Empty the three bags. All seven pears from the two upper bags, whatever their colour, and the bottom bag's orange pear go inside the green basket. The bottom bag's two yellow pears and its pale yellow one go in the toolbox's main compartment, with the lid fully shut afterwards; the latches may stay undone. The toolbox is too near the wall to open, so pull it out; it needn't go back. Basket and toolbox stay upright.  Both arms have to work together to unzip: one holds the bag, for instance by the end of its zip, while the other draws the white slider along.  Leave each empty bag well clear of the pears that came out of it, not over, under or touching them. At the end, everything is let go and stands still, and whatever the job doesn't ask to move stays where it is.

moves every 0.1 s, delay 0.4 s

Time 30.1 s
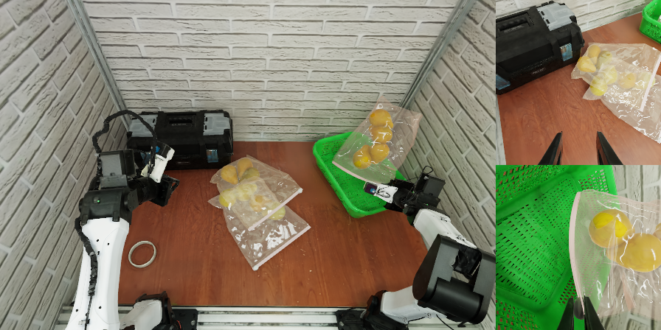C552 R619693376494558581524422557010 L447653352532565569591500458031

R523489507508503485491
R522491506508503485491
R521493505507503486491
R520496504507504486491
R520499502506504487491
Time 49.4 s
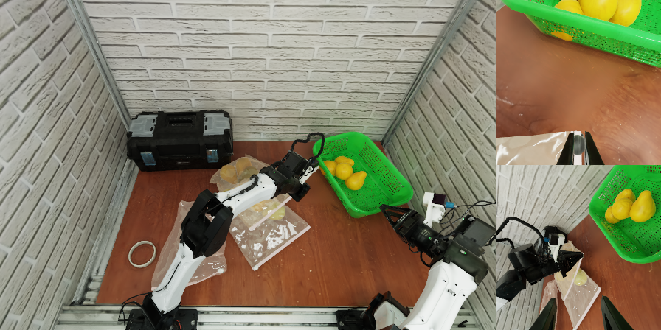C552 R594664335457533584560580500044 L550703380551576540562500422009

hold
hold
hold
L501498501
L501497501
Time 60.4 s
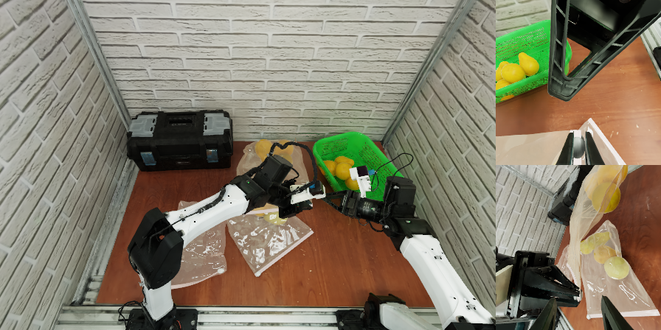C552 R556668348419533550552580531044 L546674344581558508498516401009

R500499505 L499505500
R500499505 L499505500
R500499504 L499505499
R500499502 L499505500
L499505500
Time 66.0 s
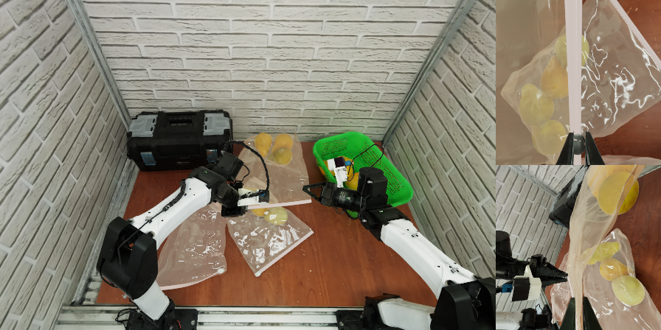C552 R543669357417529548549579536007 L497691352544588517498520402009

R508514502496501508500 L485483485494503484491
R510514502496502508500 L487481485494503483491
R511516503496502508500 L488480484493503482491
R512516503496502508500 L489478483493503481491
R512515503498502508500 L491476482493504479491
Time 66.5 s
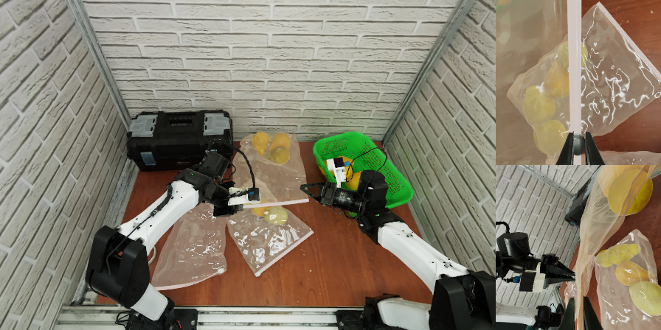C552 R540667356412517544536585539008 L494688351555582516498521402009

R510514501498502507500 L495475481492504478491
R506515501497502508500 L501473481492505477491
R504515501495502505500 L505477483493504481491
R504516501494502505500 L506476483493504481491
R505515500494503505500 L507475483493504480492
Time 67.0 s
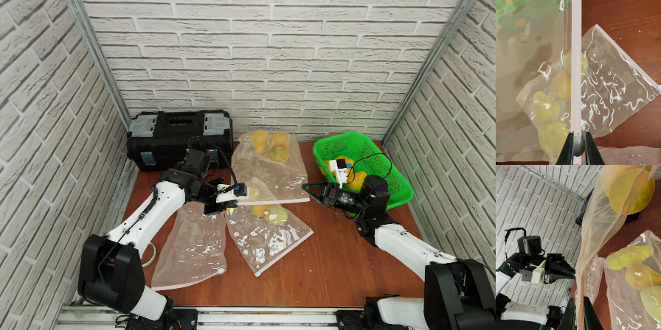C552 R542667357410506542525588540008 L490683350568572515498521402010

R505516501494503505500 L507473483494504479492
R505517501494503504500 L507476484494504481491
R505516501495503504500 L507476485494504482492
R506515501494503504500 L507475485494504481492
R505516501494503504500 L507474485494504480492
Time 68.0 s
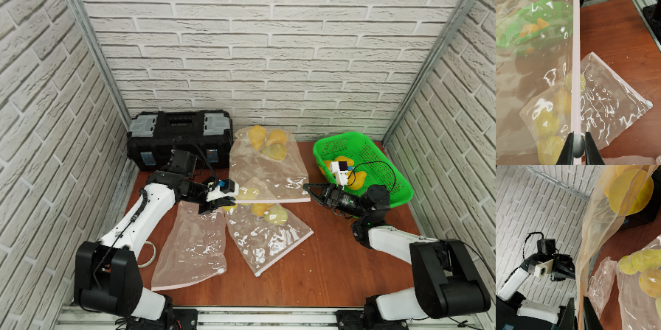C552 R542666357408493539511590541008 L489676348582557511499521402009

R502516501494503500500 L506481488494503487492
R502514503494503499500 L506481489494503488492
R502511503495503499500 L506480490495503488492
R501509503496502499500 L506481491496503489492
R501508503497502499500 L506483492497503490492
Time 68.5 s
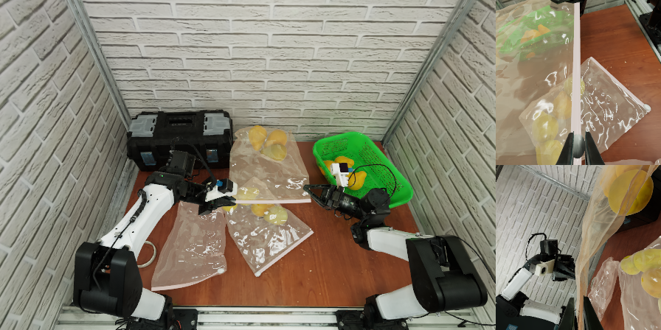C552 R542667356409491540509591541008 L489675347584554509498520402009

R500506502 L505486494498503492492
R500505501 L505489495500503494492
R500504501 L505491496501503495492
R500503501 L504493497502503496491
R500502501 L504494497502503497491
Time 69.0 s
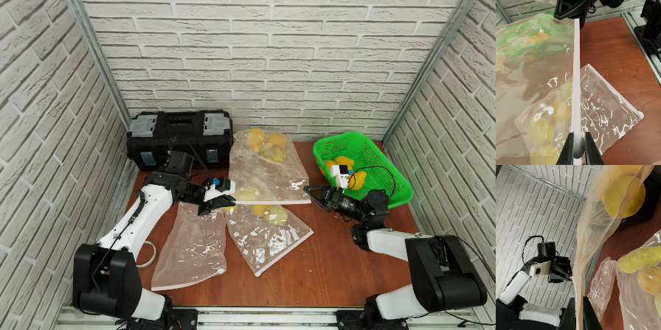C552 R543669357409492542510592538007 L489673346587549507500515401009

L503495498503503498491
L503496498503502499491
L501498500503501500491
L501499500503501501491
hold
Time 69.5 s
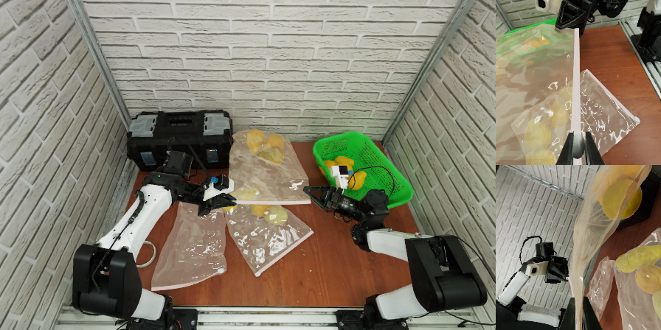C552 R543670357410494542511592537007 L490671345589545506500513401009

hold
hold
hold
hold
hold
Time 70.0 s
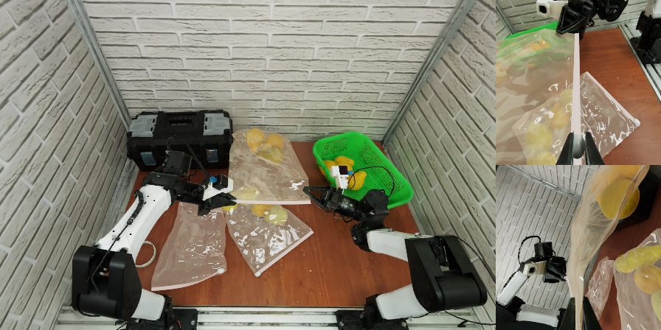C552 R543670357410494542511592537007 L490670345590544506500514401009

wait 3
L500502500
L500502500
L500502500
L500503500
L499503500
L499503500
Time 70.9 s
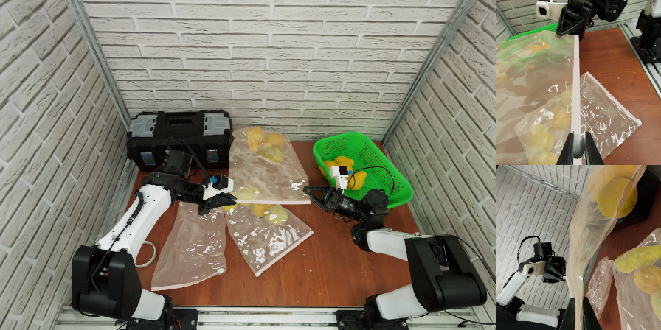C552 R543670357410494542511592537007 L490670345590544506499515401009

L499503500
L499503500
L499503500
L499503500
L499503500
R500499500500500500540 L499503500
R500499500500500500540 L499503500
R500498499501499500524 L498504502
R499497498 L494505507499496503492
R499496498 L495505507499496503492
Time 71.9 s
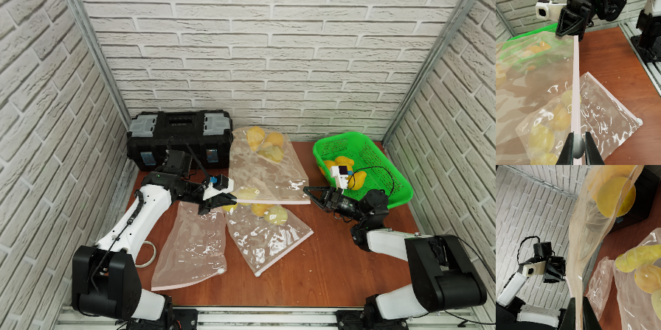C552 R543671357410494543511593536015 L490670345590544506498516401009

R499496497 L495505506499496503492
R499496497 L495505506499496503492
R499496497 L496505505499497502492
R510497493 L497504504499498502492
R522499488 L499503503
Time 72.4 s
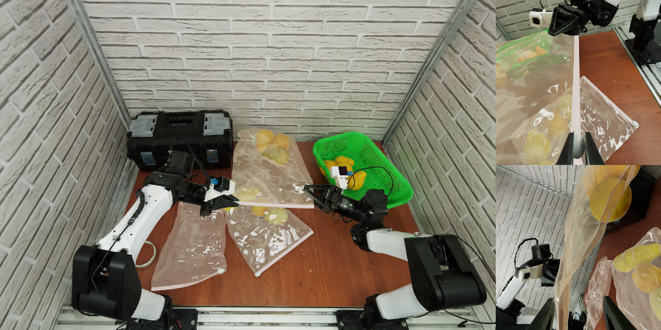C552 R543671358410495544511593534048 L492669343591542503495516401009

R534500482501500497500 L500502502
R538501476500499494500
R527499477501497494500
R521504479499496487506 L505498504506496503491
R519511480495497481506 L510496507512491506491
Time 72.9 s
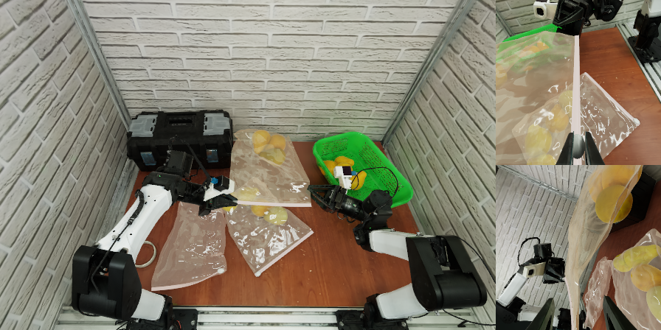C552 R548671357410494544512593536048 L491670344589544505498515401009

R522508480495498477508 L513493509517488509491
R526509479495499474505 L515490508520487510491
R530516475492499471507 L513489514521484511491
R532516468492499468505 L511492518521482511491
R535512463493499465507 L510494519521481512491
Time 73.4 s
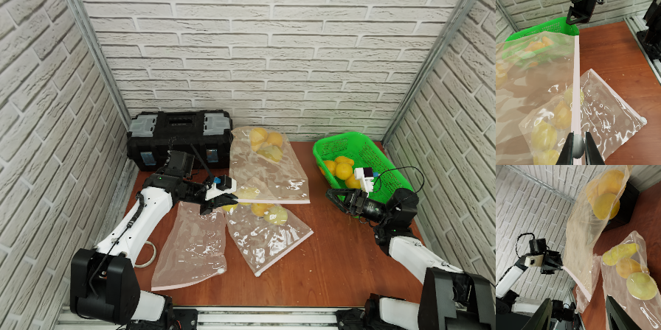C552 R560667352411503546524588541055 L492670346587548511502520402009

R537511460493499463500 L508493520522481511491
R537512456492498462506 L507491521523481512491
R535512454490497462500 L506489521523481512491
R530513454490496464507 L505488521523481512491
R525514457489495468505 L504486521523481512491
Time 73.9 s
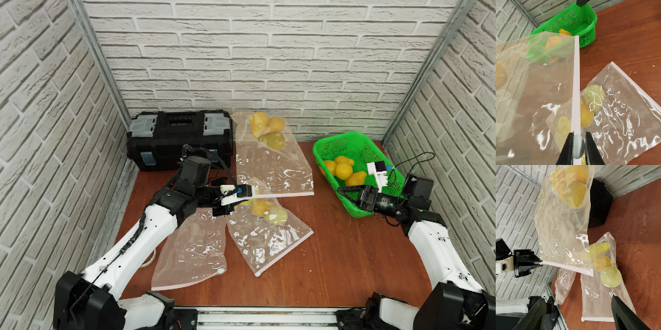C552 R569666352417524550547579540065 L499667347577554534510543410009

R522515461489496472507 L503486522523481513491
R524510466491498473500 L504487523522481514491
R525506469493499473506 L504487524521482516491
R526503471494499473500 L504483524521483516491
R527501472495499473507 L503479523521484516491
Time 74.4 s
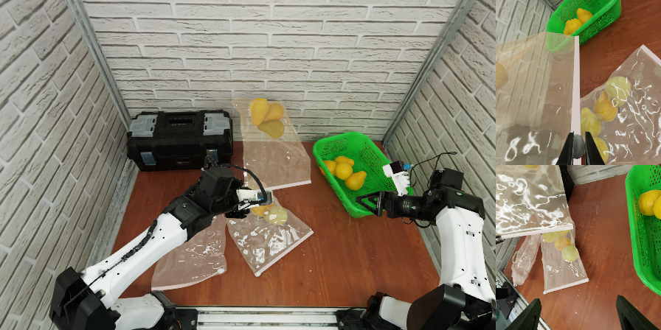C552 R584666344437558552577552536075 L505666350560555557513564425009

R528501473495500474505 L503479521521484517492
R528501473495500474507 L503481519519485518491
R527500474495500474500 L502484517518485519492
R518500479495499481500 L501486516516485520492
R509501483495499489500 L499488515514485522492
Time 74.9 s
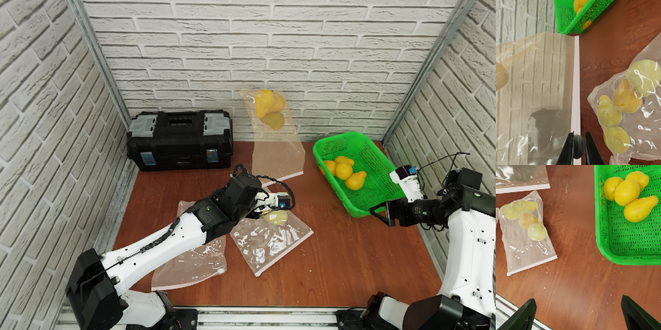C552 R596666337461577550591523534085 L509667355539555574506579439009

R503503487496499495500 L498491513512485524492
R499503488496500498500 L497493511511485525492
R497502489497500500500 L496496509510485527492
R496502490497499500500 L495497508509486527492
R496502491 L494496507508487527492
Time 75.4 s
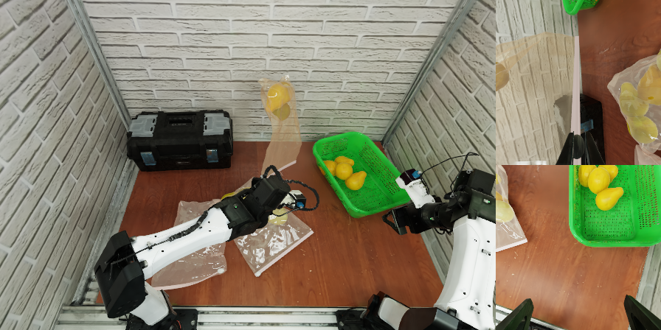C552 R604665333483585549594500533090 L514666360517548586491587452009

R497502494 L493496506508487527492
R498501496 L494495505508488526492
L494496504508489526492
L494496502507491526491
L494496502506492526491
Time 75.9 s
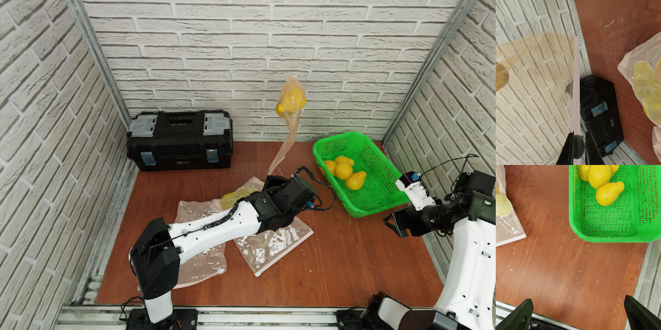C552 R604666331484586547594499534090 L518667364493543590471585457009

L495495501505493525491
L495494501505494524491
L495495500505495523491
L495495499504496523491
L496495499504497523491
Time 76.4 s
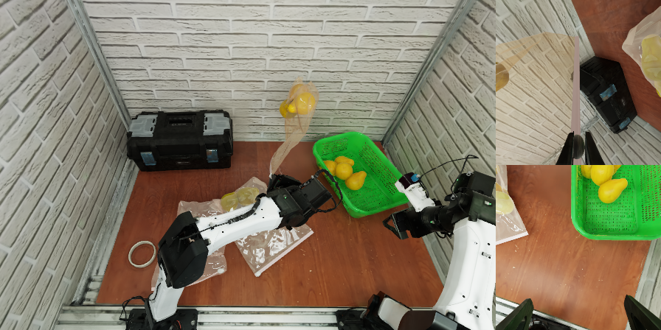C552 R603666330483587546594500534090 L519668367476536590453577457009

L497495499503498522491
L497495499502499521491
L497495499502500521491
L498495499502501520491
L498495499501501520491
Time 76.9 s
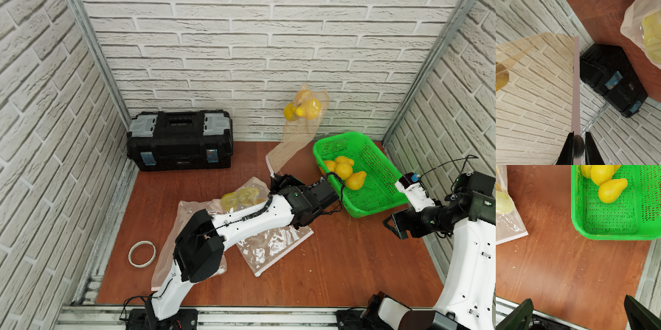C552 R603666330483587546594500534090 L520670369467531589438564455009

L499498499501501519491
L499500500501501520491
L500500500501501519491
L500499500502500519491
L499499499503499515491
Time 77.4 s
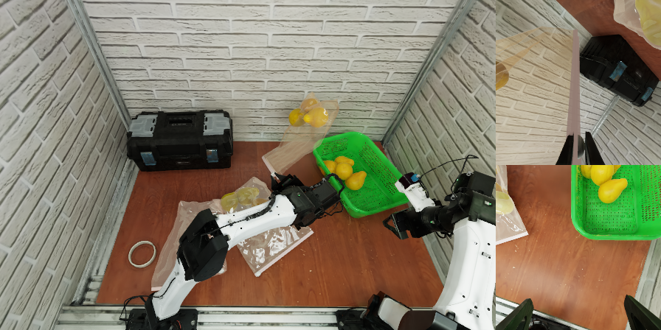C552 R603666330483587546594500534090 L520670369465528589426550455009

L499499499504499511491
L498495498504499508491
L498494498505498506491
L497496497504498506491
L497496497504498506491
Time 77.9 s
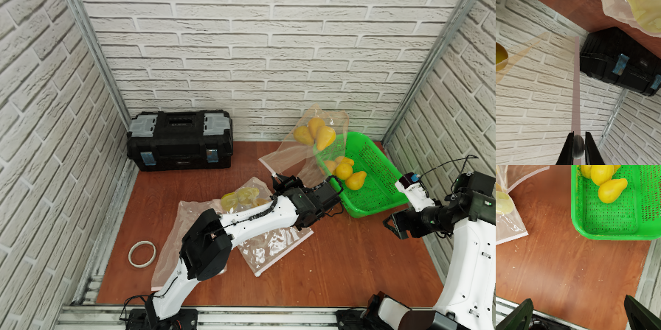C552 R603666330483587546594500534090 L521672370463526589417535456009

L498498497503499505491
L498500497501499504491
L498502498500499504491
L499504499
L500502500
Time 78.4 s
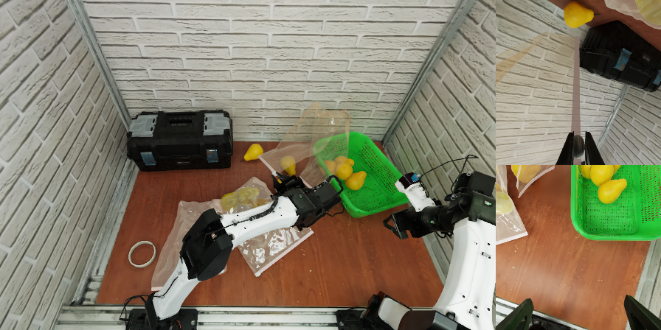C552 R604666330483587546594500534090 L521670370462522590417534456009

hold
L500496500
L500496500
L500498500
L500498500
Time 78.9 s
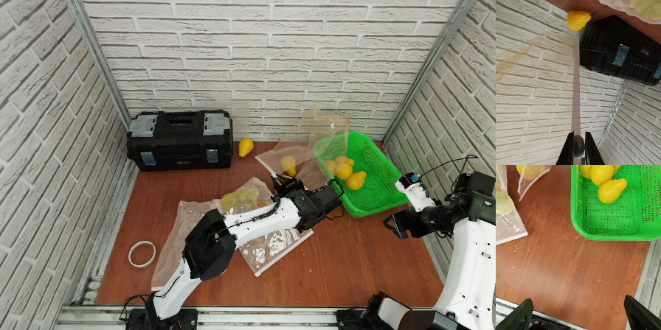C552 R604666330483587547594500534090 L520671369460520590415529456009

L500498500
hold
hold
hold
L498495499502501491491
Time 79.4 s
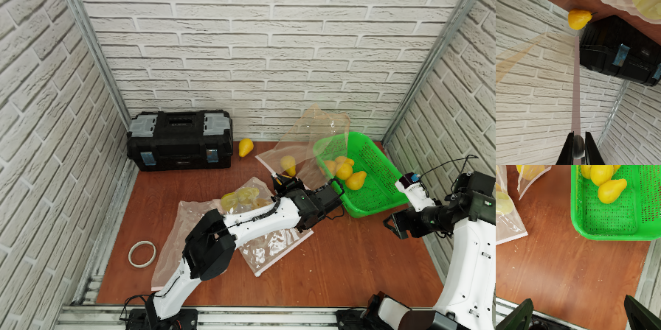C552 R604666330483587547594500534090 L520671369460520590416531456009

L497492498503501483491
L494489496505502476491
L494484496505502471491
L495484497506502469491
L498485498506502467491
L498490498505503468491
L499492498505503468491
L499491498505503468491
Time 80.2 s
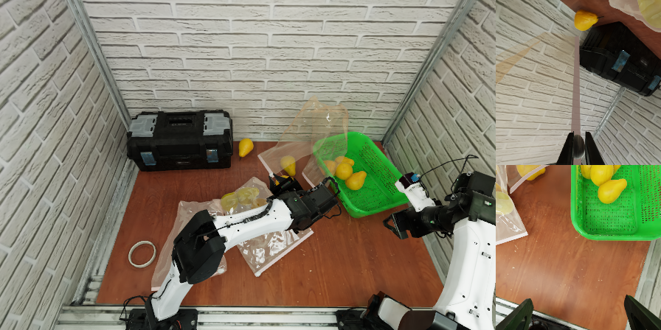C552 R604666330483587547594500534090 L518668368465522591422547458009

L500489499505503467491
L500489499504504467491
L499489499504504467491
L500491500502505467491
L501492500502506467491
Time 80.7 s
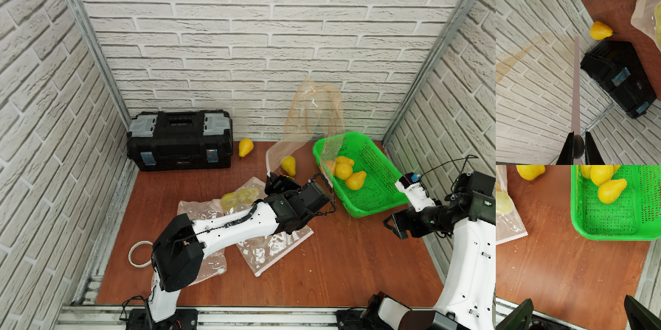C552 R604666330483587547594500534090 L517664366475526593441572464009

L503493499500507468491
L504494498500508468491
L506493498499509468491
L507494498498510469491
L509495498497511469491
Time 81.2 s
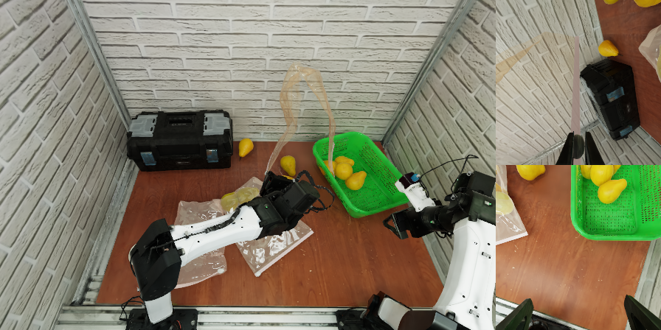C552 R604666330483587547594500534090 L515661364488530595467589468009

L510496497496512469491
L511497496495514470491
L512497495495515470491
L514496494494517470491
L516496493494518471491
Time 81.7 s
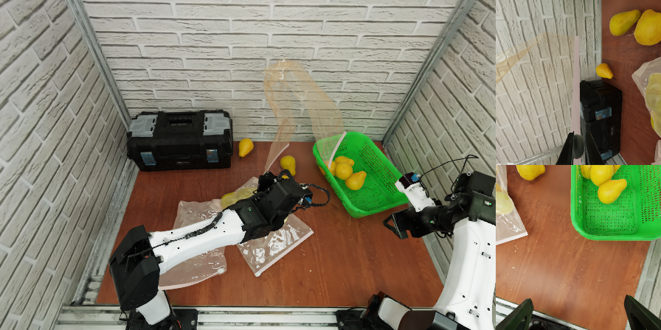C552 R604666330483587547594500534090 L515660362505534594494594466009

L518495493493519471491
L519495492493519471491
L519495491493520472491
L518495490492520472491
R498496503501503508495 L518494489492521473491
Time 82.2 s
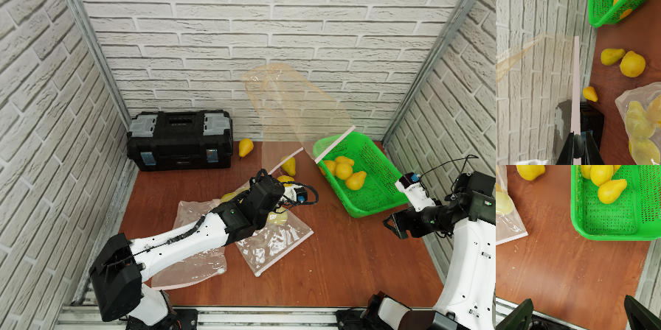C552 R604666330483587547594500534090 L516662361528538588515589457009

R497492506503505515495 L519492489492521474491
R494489508504506522492 L519491488491522475491
R490490508504506526494 L519491487491523475491
R487489508504506528491 L518492486490523476491
R486487508504506529494 L518494485490524478491
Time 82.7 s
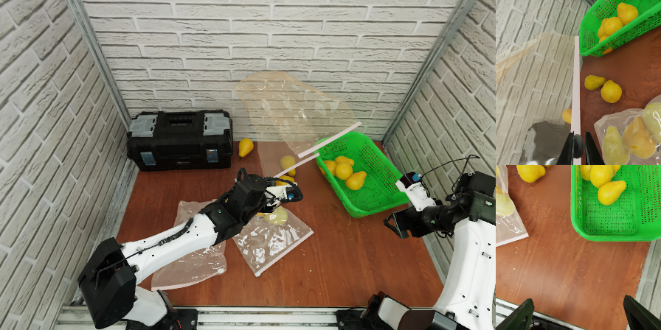C552 R604665330482586548595501533088 L519665359552538576529576442009

R486486508505506530492 L519495485489525479491
R486486508505506530494 L519499486488525481491
R486485508505506530491 L519504486487526483491
R485485509504505531494 L518505485486526484491
R486487509504506532492 L517501485487527484491
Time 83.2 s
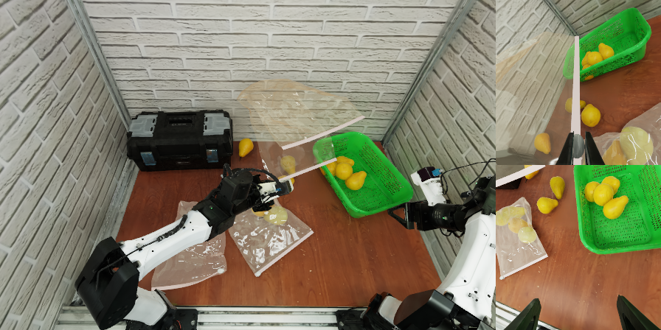C552 R603660334465574557594525525074 L523665358574533559533558426009

R487488508503506532494 L516496485487527484491
R488488508503507533491 L516492486488527484491
R490487509504507532494 L515489486489527483491
R491487510504507532492 L513490486489527484491
R492486509505506530494 L511491486489526485491
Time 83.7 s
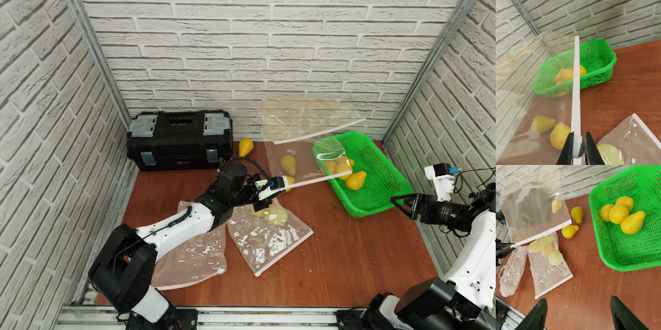C552 R600654337450555567584551521061 L527670356590529533522535409009

R494487506504505522500 L508490487493521488491
R494492506503503517500 L505489487496518489491
R494498506502502513500 L503489488498516490491
R492503506501501512500 L502491492498514491491
R492505507501501511500 L501493494498513492491
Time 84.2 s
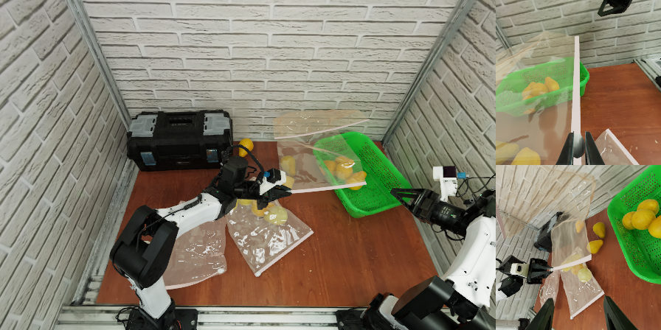C552 R597650340441532574563575518049 L532672355598520506503513401009

R492504508501501510500 L501495494498513492491
R495503507501501508500 L500494494500511493491
R498500507500500505500 L498494494502509494491
R500500506500499503500 L497493495503507495491
R499502504 L497493496504506495491
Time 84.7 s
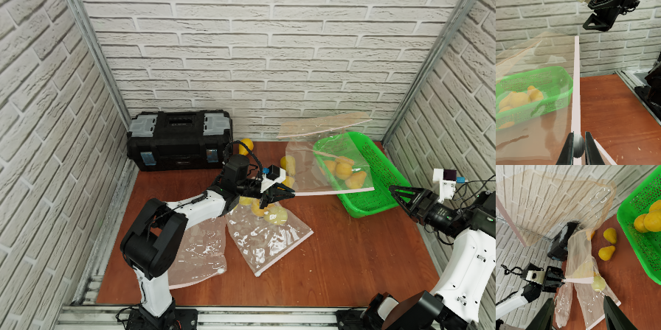C552 R595649341441522577553583518049 L534672353599512492491505400009

R498504503 L497495497504505496491
R498504502 L497496497504505497491
R498504502 L497498498503504498491
R499505501 L498499498502503498491
R499504500
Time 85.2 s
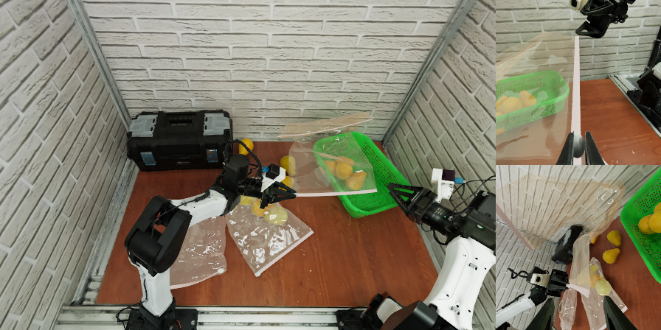C552 R595648343441518578550585518049 L535671352599509487486502401009

R500503500
hold
L500502500
L500502500
L500503500
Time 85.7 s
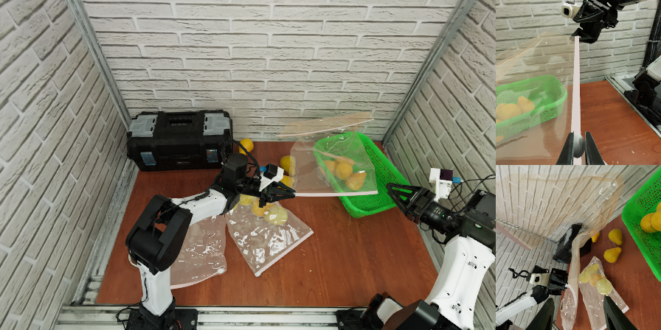C552 R594649343440518578549585518049 L534670351598506483482506402009

L500503500
L500503501
L500502500
R493501507 L500502500
R487502515 L500502500
R489500513 L500502500
R495495517501505498500 L500502500
R499494519502506497500 L500502500
R496497519501505498500 L500502500
R501496515501506498500
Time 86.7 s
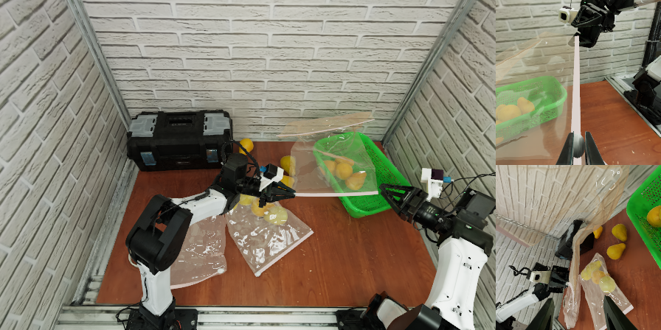C552 R590652345435518574546587519049 L534669351598506482482506402009

R503496514501507498500
R503496513502507498500
R501497513501506498500
R501496513502505498500
R501495513502505498500
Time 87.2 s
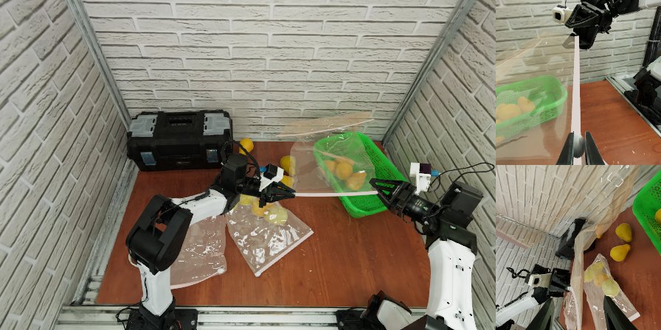C552 R586652349435518574546587519049 L534670351598506483483506402009

R502497513502505498500
R503498511501506498500
R505498509501506498460
R506497507501506498460
R507497506501505499471
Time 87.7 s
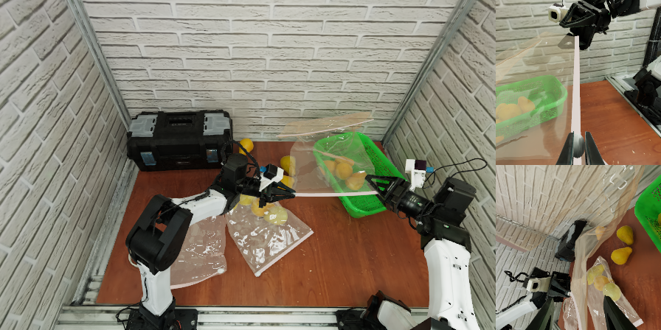C552 R583652352435518574546586520049 L534670351598506483483506402009

R506496505501504499491
R505494504502503499500
R504494504502503499500
R504494504502503499500
R504494504502503499498
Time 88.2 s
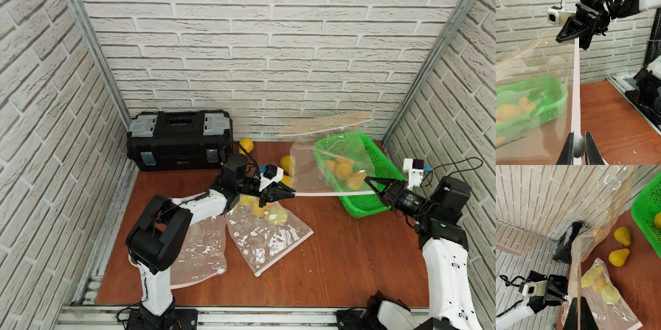C552 R583653354437519576548586518002 L534670352598506483483507402009

R503494503 L500501499
R503494503 L500501498
R503494502 L500501498
R503494502 L500502498
R502495501 L500502499
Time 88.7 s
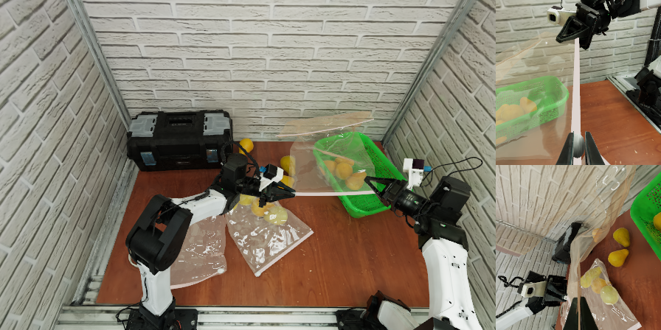C552 R583653354438519576548586518002 L534670352598506484483507402009

R501495501 L500502499
R500496500 L500502499
R499496500 L500502498
R499497500 L500502498
R500497499 L500502498
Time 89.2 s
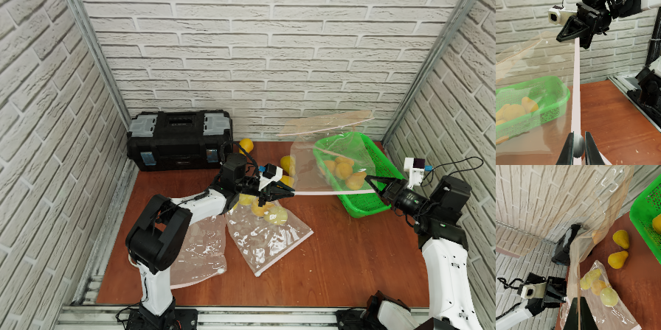C552 R584652354439519577549586517002 L534669352599506484484508402009

R500497499 L500502498
R500497499 L500502498
R499497499 L500502498
R499497499 L500501499
R499497499
R499497500
R499497500
R500497500 L500501499500500500516
R500497500 L500501499500500500516
R500497500 L500500499500500500513
R498505498 L501496502504499499500
R499515499495499501499 L501493503507499497500
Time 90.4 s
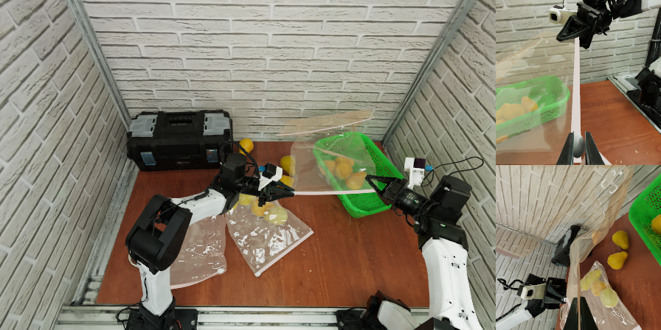C552 R584652355440519577549586517002 L534670353599506484484507402010

R499520499493499502499 L501491505508498497500
R500520499493499502499 L492490507508498496500
R500518499494499501499 L485489508508498497500
R499515499496499501499 L481490507507499497500
R499509498 L483489505506499498500
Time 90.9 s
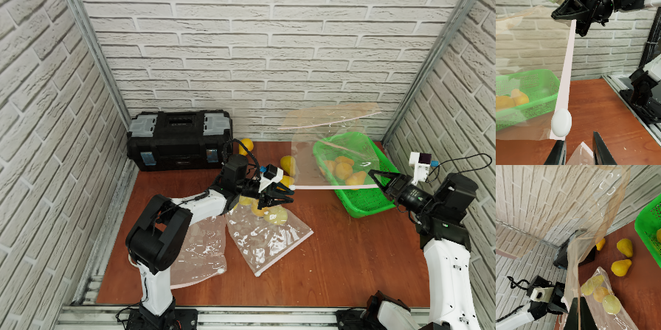C552 R584646355440515579550584522002 L533672351598508482482498402024

R499503499 L484488502505500498500
L486486499504500498500
R499498499 L485485500504500498500
R499498500 L485486501504500498500
R499498500 L486486501504500498500
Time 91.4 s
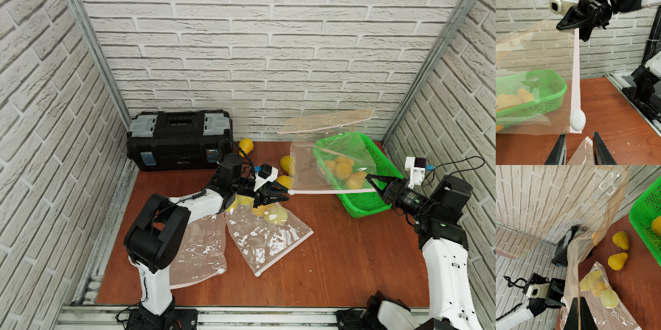C552 R584652355440519578549586517002 L530673353598508483483501401024

R499498500 L486487500504500498500
R500498500 L487487500504500498500
R500498500 L489487499504500498500
L492487499504499498500
L494488499504499499500
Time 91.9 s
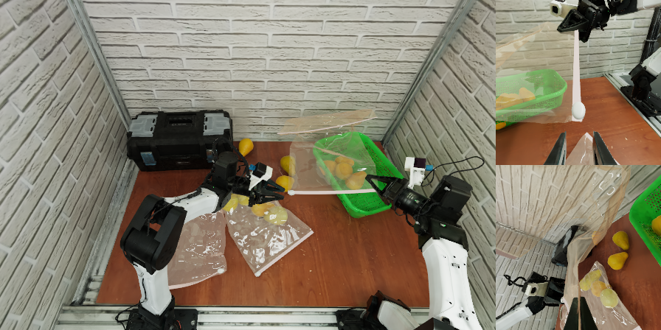C552 R584652355440519577549586517002 L526672353598507483482502402024

L495488499504499499500
L495487500505499498500
L496486500505499498500
L496488500504499498500
L498493501503500499500
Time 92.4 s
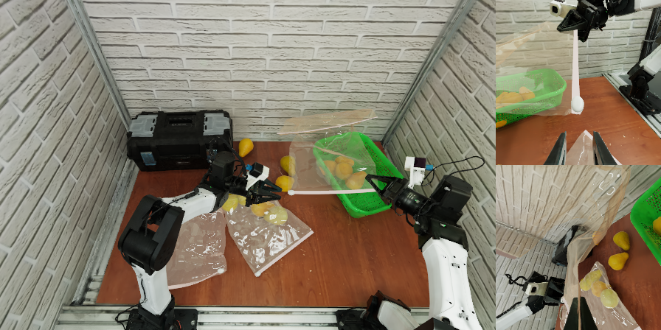C552 R584651355439518577549585518002 L524672353598507482482501402024

L499498501
hold
hold
hold
L498502512498492501500
